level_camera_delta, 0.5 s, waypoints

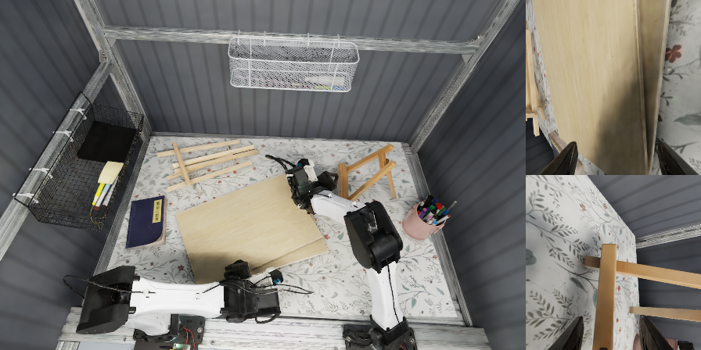R 252 865 574, 69 36 63, 48 -88 -3, 45. L -58 864 241, -1 75 67, 24 65 -72, 60. Camera 953, 0 82 57, 100 -1 0

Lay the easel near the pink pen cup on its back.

R506513494497502495501 L500500500500500500499
